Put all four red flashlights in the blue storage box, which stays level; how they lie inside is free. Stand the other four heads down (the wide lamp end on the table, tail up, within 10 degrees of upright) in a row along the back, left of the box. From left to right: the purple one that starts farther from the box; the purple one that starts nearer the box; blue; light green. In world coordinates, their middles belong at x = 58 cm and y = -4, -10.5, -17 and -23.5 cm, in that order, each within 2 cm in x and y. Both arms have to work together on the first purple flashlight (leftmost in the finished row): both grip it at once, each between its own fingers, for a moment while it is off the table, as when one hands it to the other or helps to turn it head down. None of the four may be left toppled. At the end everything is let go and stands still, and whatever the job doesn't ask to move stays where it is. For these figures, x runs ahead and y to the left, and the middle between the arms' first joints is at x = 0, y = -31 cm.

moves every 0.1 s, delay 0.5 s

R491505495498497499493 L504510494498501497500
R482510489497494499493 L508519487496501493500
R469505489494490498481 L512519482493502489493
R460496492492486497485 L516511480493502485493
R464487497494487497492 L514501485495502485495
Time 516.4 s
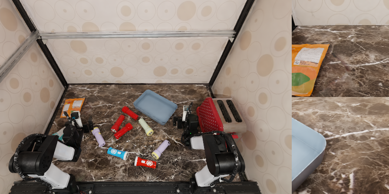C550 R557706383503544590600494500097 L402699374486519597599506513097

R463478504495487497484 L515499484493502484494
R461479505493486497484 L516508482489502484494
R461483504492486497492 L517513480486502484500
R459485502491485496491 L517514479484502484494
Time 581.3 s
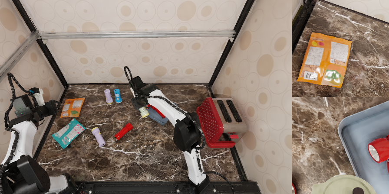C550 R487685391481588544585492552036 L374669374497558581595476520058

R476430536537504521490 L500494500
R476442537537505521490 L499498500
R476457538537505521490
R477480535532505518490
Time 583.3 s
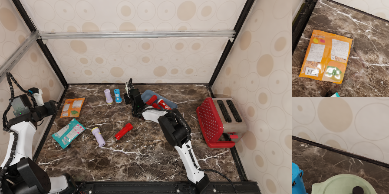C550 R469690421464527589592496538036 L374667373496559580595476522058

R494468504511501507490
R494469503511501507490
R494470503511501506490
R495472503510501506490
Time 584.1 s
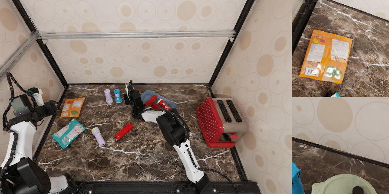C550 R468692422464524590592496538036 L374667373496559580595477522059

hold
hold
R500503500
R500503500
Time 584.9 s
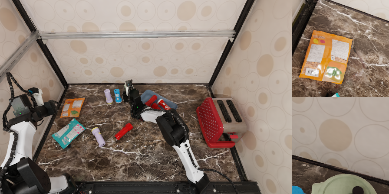C550 R467684423464514592593498536036 L374667373496559581595477522059

R500503500
R500502500
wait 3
R500508503500501500490
R501516506500503500490
R497527511501505501490
R495534515503507502490
R494524513504506502490
R494517509504505503490
R494508508504503503490
R495499507505502505490
R498501505504502504490
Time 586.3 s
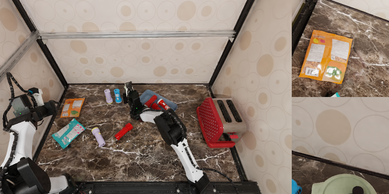C550 R466692425467516593594497534036 L374667373496559580595477522059

R500504501503501503490
R500504500502501502490
R500504500
R500504499
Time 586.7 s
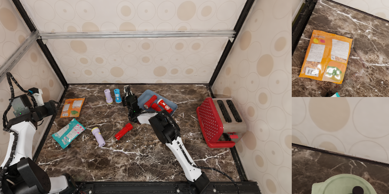C550 R464702428471516594595496530036 L374667373496559580595477522059

R500504499500501501515
R500504499500501501515
R500504499500500500511
R499505499
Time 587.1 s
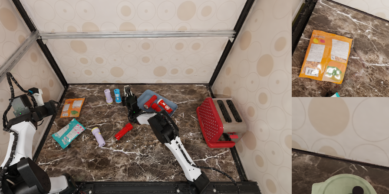C550 R464702429471512595596497529036 L374667373496559580595477522059

R499504499
R499503499
R500497497
R501490494
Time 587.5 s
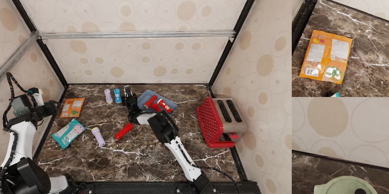C550 R464702429472511595596497529049 L374667373496559580595477522059

R504480484
R508471474499498500500
R508454464499497501500
R505435460501496503500
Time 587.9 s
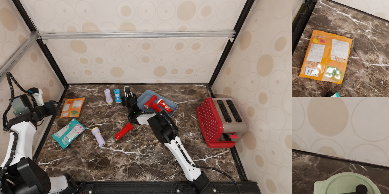C550 R464703429472511595596497529049 L374667373496559580595477522059

R498437458499495504508
R494454456494494502508
R493476457490494499500
R493494455486493495505
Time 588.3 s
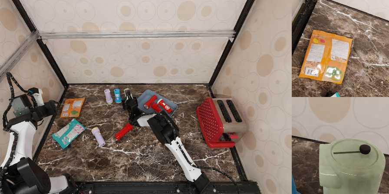C550 R466707424471517594595495530049 L374667373496559580595477522059

R494500454484493494505
R494499453484492494500
R493495452484492494500
R493495451484492494500
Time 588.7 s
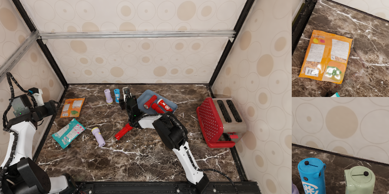C550 R463689411465516592594499535057 L374667373496559580595477522059

R494497451484492494500
R495502450483492493500
R496505449482492492500
R497506451483493492500
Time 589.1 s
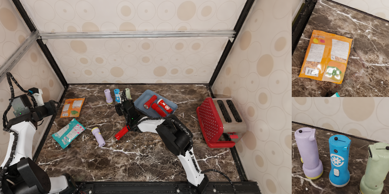C550 R459690398460530587591500541061 L374667373496559580595477522059

R496504451483493492500
R494500452484493492500
R494494455486494493500
R494493455487494493500
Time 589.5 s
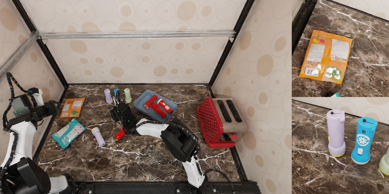C550 R454689385455542579587502549061 L374667373496559580595477522059

R495495454486495493500
R496496456487495493500
R494497458487495492500
R494500462487496491500
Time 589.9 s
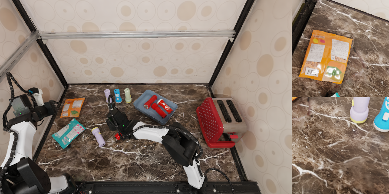C550 R450694370455558567584502555062 L374667373496559580595477522059

R495504467488496490500
R499511472489497490500
R504518476490498488500
R505516480491498489500
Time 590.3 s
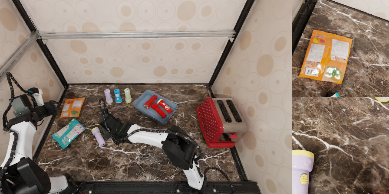C550 R445695357455568558580503560062 L374667373496559580595477522059

R503510483492498491500
R504506485493499493500
R504505487494499494500
R504506487494499494500
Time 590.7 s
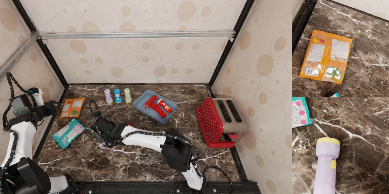C550 R439693348455574550578504563061 L374667373496559580595477522059

R504506487495498494500
R504506487495498494500
R505505490495499494500
R506504493496499495500
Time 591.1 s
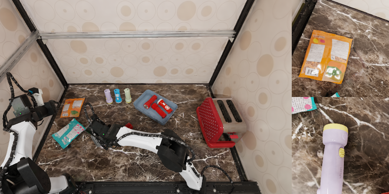C550 R437695344459579546577503564062 L374667373496559580595477522059

R508503495497499496500
R509504495497499496500
R509503495497499496500
R509503495497499496500
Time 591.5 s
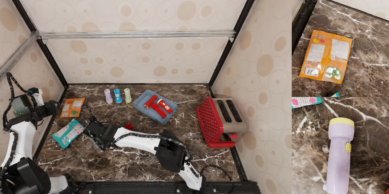C550 R436696342460581544577503564062 L374667373496559580595477522059

R508502496498500497500
R505500498
R503499499
R502498500
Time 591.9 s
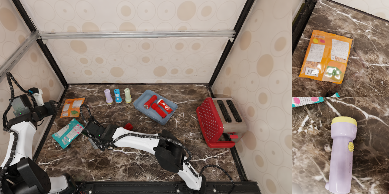C550 R436696341461581543576503564062 L374667373496559580595477522059

R501497500
R501497500
R501497500
R501497500
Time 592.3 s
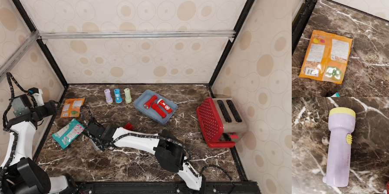C550 R437697340464584541576501565062 L374667373496559580595477522059

R501497500
R501497500
R500497500
R500496501
R499496501
R499496501
R499497501
R500498501
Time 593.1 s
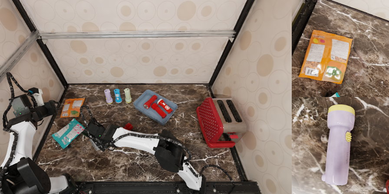C550 R438698340464584541576501565062 L374667373496559580595477522059

hold
hold
hold
hold
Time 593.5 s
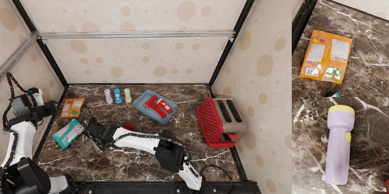C550 R438697340464584541576502564062 L374667373496559580595477522059

hold
R502515499498501498500
R505529497496501496500
R501542499493503493500
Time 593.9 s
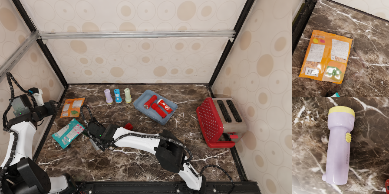C550 R438697340464584541576502565062 L374667373496559580595477522059

R495550501491504490500
R491551502490504489500
R488555506490505489500
R488553509490505488500
R492540509493504491500
R497534508494503492500
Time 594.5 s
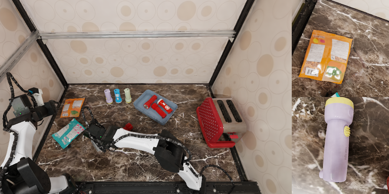C550 R438701340466585540577502563062 L374667373496559580595477522059

R504531505495503492500
R502526505496502494500
R504528503496502495500
R507527501496501494486
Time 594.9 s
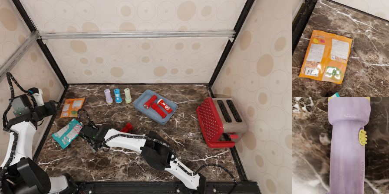C550 R431712342472589535580501560062 L374667373496559580595477522059

R506525500497501494486
R506525500497501494492
R506525499497501494500
R506525499497501494500
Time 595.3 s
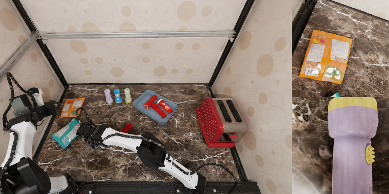C550 R430715344474590534581501559062 L374667373496559580595477522059

R506524500497501495500
R506521500497500495474
R504513500498500497474
R502505500499500498482
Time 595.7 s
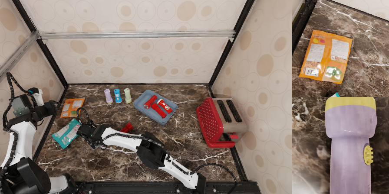C550 R430716344475590534581501559048 L374667373496559580595477522059

R503505500499500498482
R503505499499500499482
R503493498500500501490
R503482498500500502490
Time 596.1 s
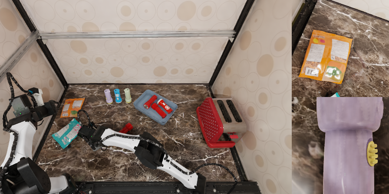C550 R431720344478592533581499558041 L374667373496559580595477522059

R503468496500500505490
R504453494500500508490
R504445493500501509490
R502433494495503514490 L505498497501501503500
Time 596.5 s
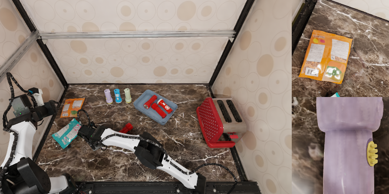C550 R430720345478592533581499558041 L374667373496559580595477522059

R499424496491504520490 L509496494501503506500
R501429499486505521490 L521498487503506512500
R502436501483506521490 L530496481505509518500
R504447499482506519490 L538498478506511521500
R503454496481505518490 L535498480507511522500
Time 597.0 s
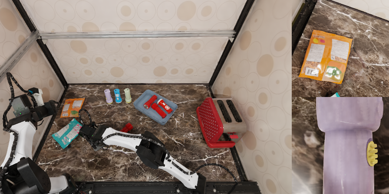C550 R433718343479593530582501558040 L374668373496559580595477522059

R499457493486503516490 L522497488506508518500
R498455491486502516490 L521500488506508518500
R499453492485502516490 L524501486507508519500
R499455493488502515490 L521501488506507516500
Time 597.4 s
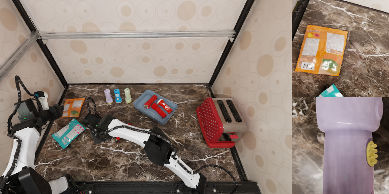C550 R435706344468593517585520550040 L382670368497558581598484514059

R500452496487503516490 L522499487507508516505
R500449497486503517490 L523499487508509517505
R498451495490502516490 L518501489506507514500
R499450495488502516490 L522500487508509515500
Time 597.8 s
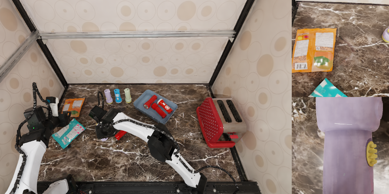C550 R438704345462592502586534538040 L392671362498554584600500502059

R500448495486503517490 L524499487509510516500
R502447495482503518490 L531505483510513517500
R504446497481504518490 L533502482511515517500
R505446496480504519490 L530500483512514516500
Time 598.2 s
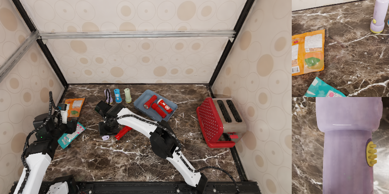C550 R440702345456589489585545526040 L402674357502550587598514490063

R504446493480503519490 L530499484513514516500
R504449490479502518490 L530501484513514515500
R506452488478501516490 L530501484513514514500
R505454488478501514490 L527499486514513512500
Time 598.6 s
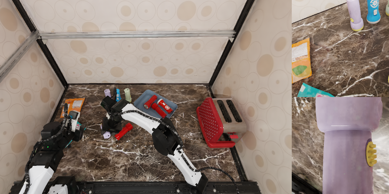C550 R443699346449583476583555511040 L413676351510544589593528476063

R504457489480501512490 L523497489513511510500
R501461490483500511490 L518497491512508507500
R497466491489499509490 L509494496509504505500
R497473493489499508490 L507494497508502503500
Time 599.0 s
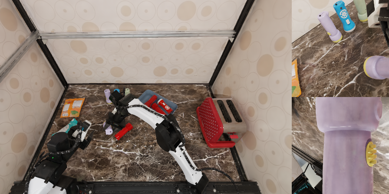C550 R446694348439570463578562491040 L426678344524536590581544461063

R498479495489499507490 L505495498507501502500
R499480497489500507490 L507498497507502502500
R499480498490500507490 L506498497506502501500
R498478497492500508490 L505497498506501501500
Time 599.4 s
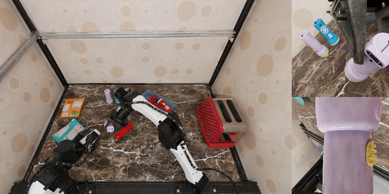C550 R448687348433559454573564475040 L435681340535530588569555453063

R497477496493499508490 L504495498506501500500
R499478497490500509490 L502494499505500500500
R501479499486501510490 L499493501505498499500
R501481499488501509490 L498493501504498499500
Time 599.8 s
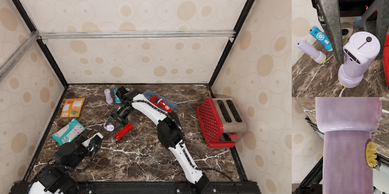C550 R448686348432553449572561467040 L438682338539528588565559452063

R500483497491500508490 L498493501504498499500
R498485494494498506490 L498493501503498499500
R497487492496498506490 L498494501503498499500
R497487492497498506490 L499495501
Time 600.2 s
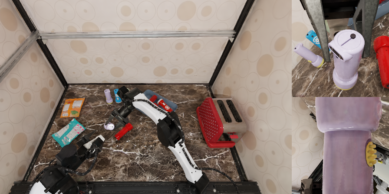C550 R449685348430547447570560461040 L440683337541527587563561452063

R497484493499498506490 L499496501
R497483494500498506490
R498484496501498505490
R499487498502499504490
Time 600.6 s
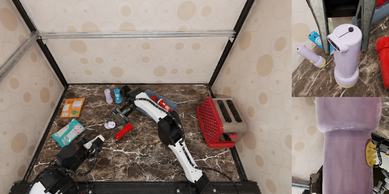C550 R450684350427541445567559455040 L439682337540525588563562453063

R500489499503499503490
R500493499
R500494499
R500494499
